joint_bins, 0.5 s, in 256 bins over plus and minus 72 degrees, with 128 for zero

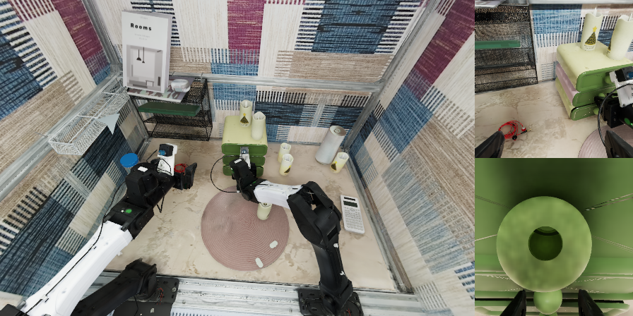R joints 42 123 81 15 38 17, 488 3 117, 93 2 -38, 3 -100 2, 47. L joints -16 49 42 -5 -1 1, 329 215 291, 94 -26 -22, -26 -96 0, 86. Camera -99 6 817, 66 3 -75, 7 -100 1

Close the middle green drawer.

128 128 128 128 128 128 128 128 128 128 128 128 128 237
